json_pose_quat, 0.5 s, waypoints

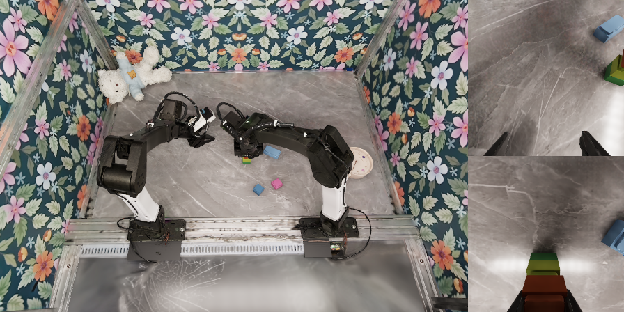R 273 -23 66, 20 -1 -98, 2 -100 1, 30. L 352 125 87, 29 -72 -64, -92 -38 2, 60. Camera -197 32 959, 46 0 -89, -2 -100 0
{"right": {"position": [0.273, -0.023, 0.066], "rotation": [0.005, 0.995, 0.010, 0.101], "gripper": 0.030}, "left": {"position": [0.352, 0.125, 0.087], "rotation": [0.243, 0.755, -0.499, 0.350], "gripper": 0.060}}

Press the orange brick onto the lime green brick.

{"right": {"position": [0.273, -0.023, 0.056], "rotation": [0.003, 0.995, 0.010, 0.103], "gripper": 0.000}, "left": {"position": [0.352, 0.125, 0.088], "gripper": 0.061}}
